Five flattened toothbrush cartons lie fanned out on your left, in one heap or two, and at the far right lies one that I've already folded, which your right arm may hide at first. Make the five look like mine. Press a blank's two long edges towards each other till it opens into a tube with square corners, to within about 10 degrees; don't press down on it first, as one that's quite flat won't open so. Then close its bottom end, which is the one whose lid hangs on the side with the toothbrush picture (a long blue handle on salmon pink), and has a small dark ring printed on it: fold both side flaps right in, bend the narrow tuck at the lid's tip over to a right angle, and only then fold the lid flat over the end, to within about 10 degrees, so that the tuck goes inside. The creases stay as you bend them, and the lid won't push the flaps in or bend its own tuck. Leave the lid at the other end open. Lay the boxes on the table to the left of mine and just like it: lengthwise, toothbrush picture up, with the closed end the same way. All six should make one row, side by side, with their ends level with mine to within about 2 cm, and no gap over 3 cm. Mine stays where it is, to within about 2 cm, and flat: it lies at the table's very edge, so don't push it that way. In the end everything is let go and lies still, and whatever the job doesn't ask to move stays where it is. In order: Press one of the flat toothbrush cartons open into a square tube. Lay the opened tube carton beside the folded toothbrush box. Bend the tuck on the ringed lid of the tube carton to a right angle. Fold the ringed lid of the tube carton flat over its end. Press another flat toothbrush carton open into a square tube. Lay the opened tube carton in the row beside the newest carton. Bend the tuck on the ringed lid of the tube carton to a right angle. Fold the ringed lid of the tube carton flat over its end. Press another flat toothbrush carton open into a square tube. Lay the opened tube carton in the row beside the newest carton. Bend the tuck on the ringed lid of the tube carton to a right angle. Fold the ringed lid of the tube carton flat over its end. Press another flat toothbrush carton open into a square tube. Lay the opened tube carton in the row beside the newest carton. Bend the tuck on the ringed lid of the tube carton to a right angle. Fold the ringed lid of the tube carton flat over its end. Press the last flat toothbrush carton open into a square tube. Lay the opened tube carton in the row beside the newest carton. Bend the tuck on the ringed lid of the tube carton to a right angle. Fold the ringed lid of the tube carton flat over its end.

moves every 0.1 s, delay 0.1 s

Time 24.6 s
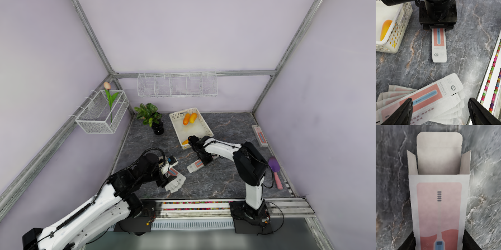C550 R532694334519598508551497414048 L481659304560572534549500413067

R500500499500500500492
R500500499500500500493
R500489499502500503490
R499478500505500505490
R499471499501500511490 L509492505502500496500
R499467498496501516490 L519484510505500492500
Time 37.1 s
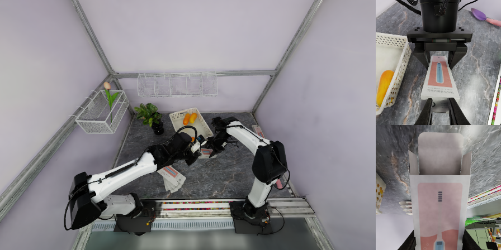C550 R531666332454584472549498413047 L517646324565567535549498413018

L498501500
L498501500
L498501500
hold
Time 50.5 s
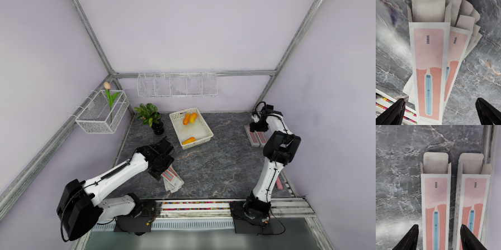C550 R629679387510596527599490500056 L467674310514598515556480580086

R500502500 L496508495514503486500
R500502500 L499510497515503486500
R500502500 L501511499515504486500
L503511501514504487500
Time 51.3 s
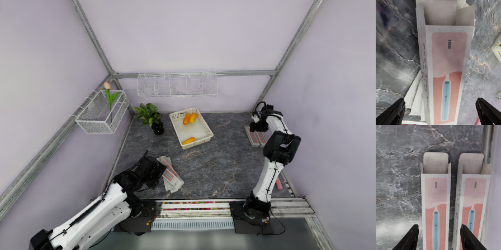C550 R629679387510596527599490500056 L464679307534586539550449570086

L505506505509504492500
L506502505506503495500
L506501505503503497500
L505503503502503498500
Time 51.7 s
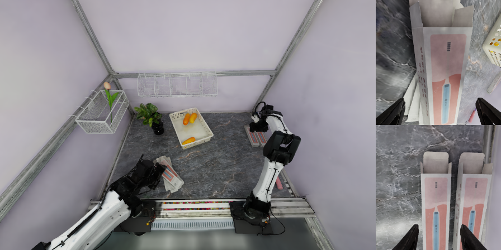C550 R629680387510596527599490500056 L464679308539580545546441566086

L504503502502503499500
L503504501502503499500
L502504501
L502502501
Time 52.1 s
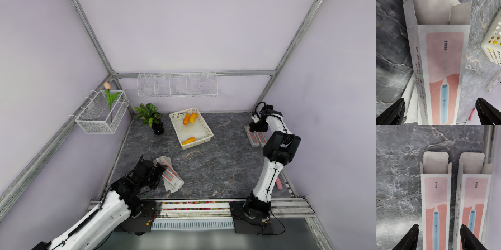C550 R629680387510596527599490500056 L465680308541580545547440564086

L501500502
hold
hold
hold
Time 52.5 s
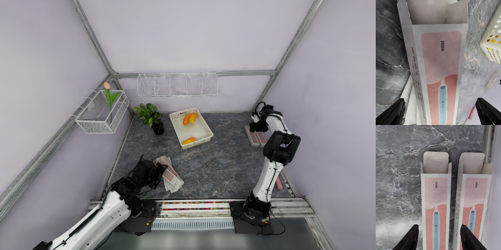C550 R629680387510596527599490500056 L465680308542579545547438563086

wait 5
L501506500
L501510500
L502512501
L503506502
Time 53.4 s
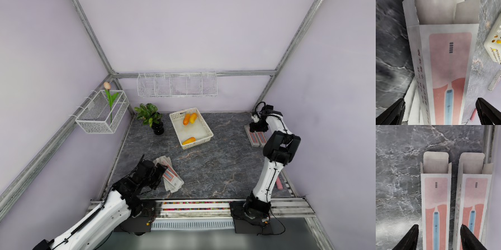C550 R629680387510596527599490500056 L465684308541580544548441565086

L505503504
L506502506
L506504506
L506504506
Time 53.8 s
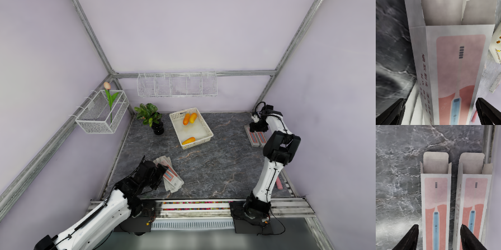C550 R629680387510596527599490500056 L466686309541580543548441564086

L506502506
L505499505
L504497504
L503496503
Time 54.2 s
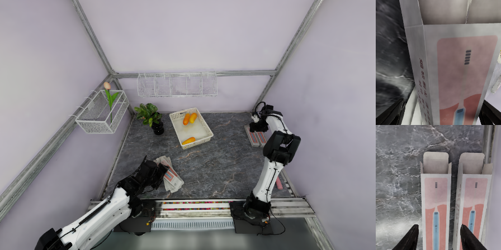C550 R629680387510596527599490500056 L466687310541580544548440564087

L502497502
L501498502
L500498502
L500498502
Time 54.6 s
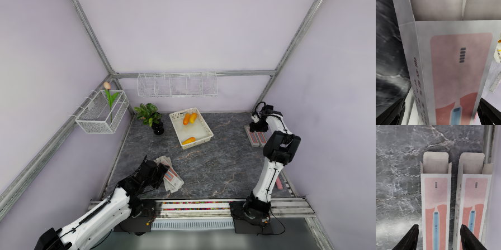C550 R629680387510596527599490500056 L467687310542579544548439564087

hold
hold
hold
hold
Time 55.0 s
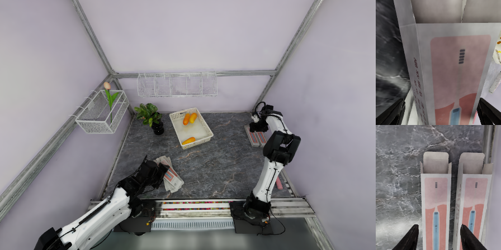C550 R629680387510596527599490500056 L467687310541579545547439564087

L501498501500500500481
L501498501500500500481
L501498501500500500478
L501498501500500500488
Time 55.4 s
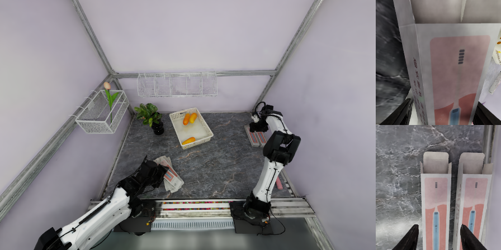C550 R629680387510596527599490500056 L467687310541579545547439564064

L501498501500500500494
L501497501
L501497501
L501498501
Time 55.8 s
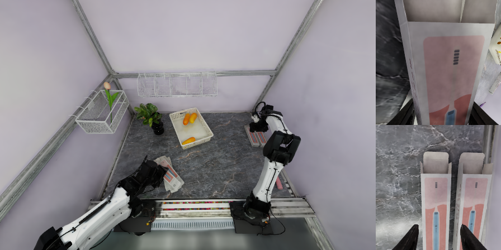C550 R629680387510596527599490500056 L467686310541579545547439564059

L500498500
L499498499
L497494498
L496491496
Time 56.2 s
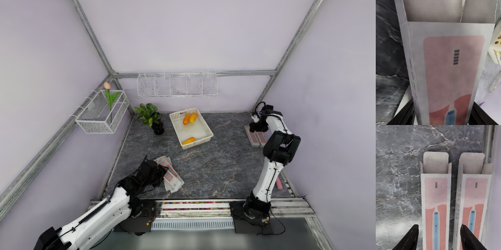C550 R629680387510596527599490500056 L467685310541579545547439564059

L496486496
L497481496
L497478496
L497477496
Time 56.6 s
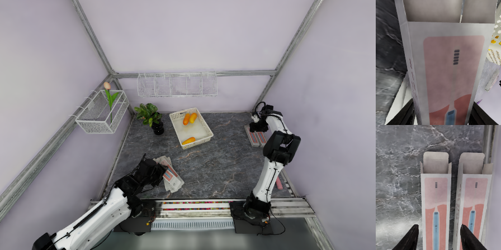C550 R629680387510596527599490500056 L467678311542578547546437563059

L496483495497500502494
L495489494497500502494
L495498494497500502500
L495502494497500502500
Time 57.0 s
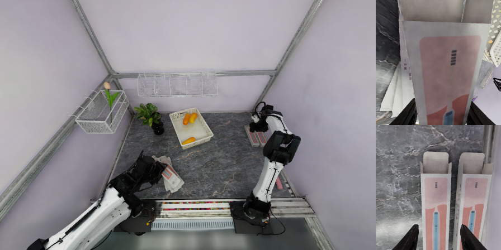C550 R629680387510596527599490500056 L467672311542578546547438563054

L496503496
L498501497
L498500498
L499500498
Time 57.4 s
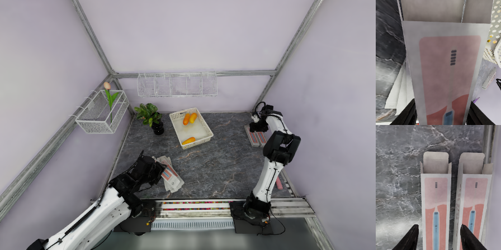C550 R629680387510596527599490500056 L467673310541579545547439564054

hold
hold
hold
hold
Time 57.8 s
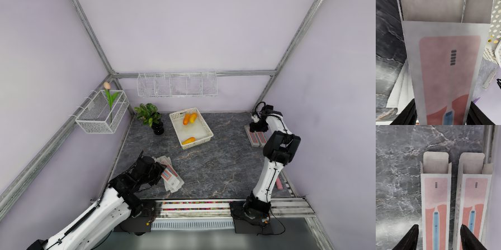C550 R629680387510596527599490500056 L466673309541580545547440564054

hold
R496500497500503500517 L510499499501507502500
R492499493500505501517 L520499497501515504500
R488497490500508502509 L528499496502521507500
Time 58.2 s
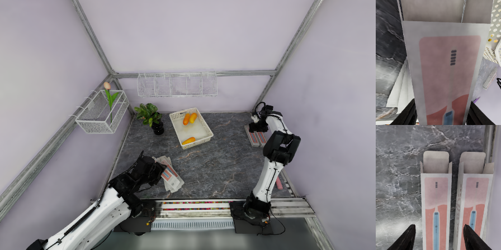C550 R628684385509597523600491498072 L469673308542581541554441561054

R486488491503510502500 L531499497503524507500
R486477495506511501500 L533497498504525507500
R487472496507511500500 L533495499505526506500
R489472497507512500500 L534496499505526506500
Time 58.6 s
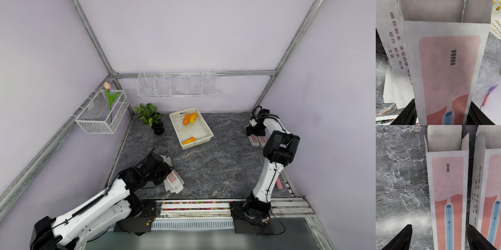C550 R624685381508597521599494491072 L478673307543585531570447548054

R488477495506512500500 L533497498505527506500
R488480493505512501500 L534498498505527506500
R487481493505512501500 L534498499504527505500
R488480494505512501500 L534500500504528506500
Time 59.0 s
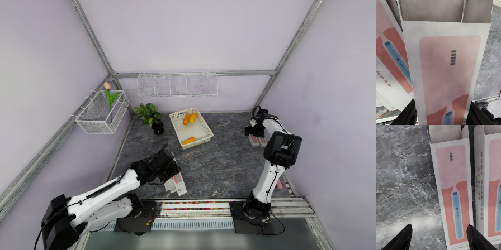C550 R620684378509597520598495481072 L487672308543588523583452528054

R488479494506512501500 L533501500503528506500
R488480493506512501500 L532502501503529506500
R487480492505512501500 L530504500502529507500
R487480493505512500500 L528506501502529508500
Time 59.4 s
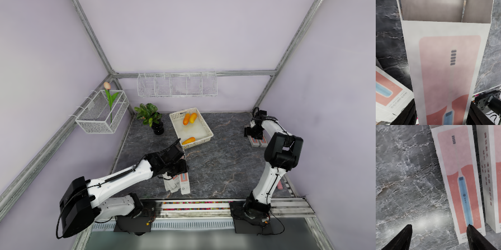C550 R616683373509598520595498470072 L499671311542590514591458501054

R487481494505512500500 L527507501501529509500
R488482492505513501500 L525508502501529509500
R488482492505513501500 L524509502501529509500
R489482492505513501500 L522510502500529510500
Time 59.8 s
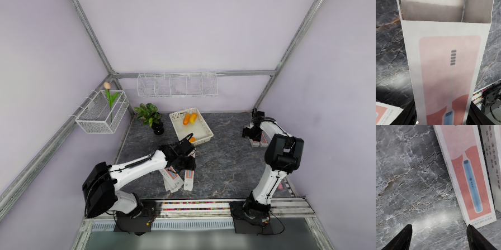C550 R612682370509598519592499460072 L509672316537593506591465477054

R488482493505512501500 L521511503500530510500
R488482493505512501500 L520512504500530511500
R488483492505512501500 L518514503499530511500
R488483491504513501500 L517515502499530511500
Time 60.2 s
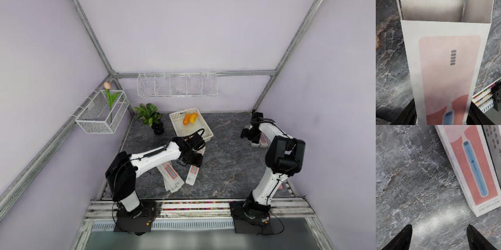C550 R608681367509598519587502452072 L518672321531595500584473453054

R488483491504513501500 L516517502499529512500
R488483491504513501500 L515519501498529512500
R488485489504512501500 L514521502498529513500
R488485489504512501500 L510525502499529513500
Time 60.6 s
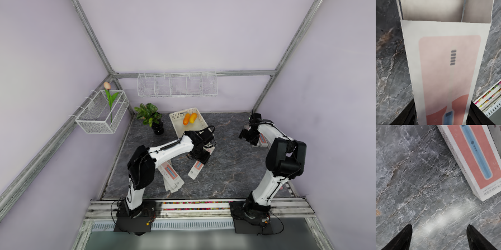C550 R604681363508598518582504443072 L527675326524597495571479433054

R488485490504512501500 L507529501499529514500
R488485491504513500500 L501534498499527514500
R488485491504513501500 L498538496499525513500
R489486490504513501500 L494541494498518511500
